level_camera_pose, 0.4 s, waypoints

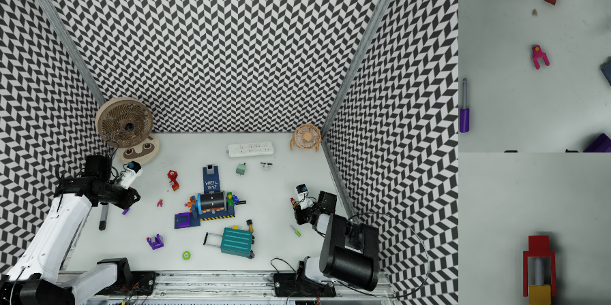R 286 856 394, -19 77 61, 96 1 28, 11. L -348 686 362, 17 91 38, 91 1 -42, 26. Camera 871, -1 77 64, 100 1 0
R571714348481577561596501528011 L413671341517591538591501458026

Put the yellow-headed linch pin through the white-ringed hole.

R570709348481576562596500528000 L417671346524588542588499452000
